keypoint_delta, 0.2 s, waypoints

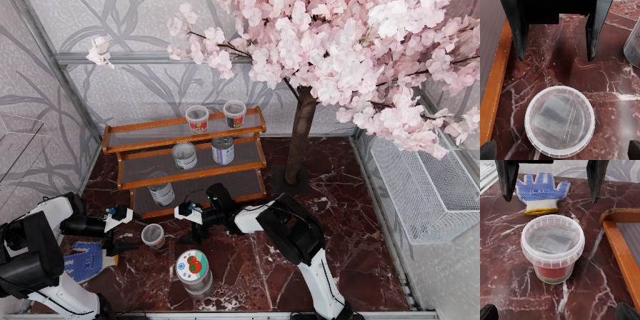R -201 823 388, -93 34 -14, -15 -2 99, 89. L -327 791 362, 83 55 14, 17 0 -99, 93. Camera 887, 0 77 63, 100 0 0

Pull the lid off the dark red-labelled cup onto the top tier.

R502503498504501491499507499 L500500500500500504501500495
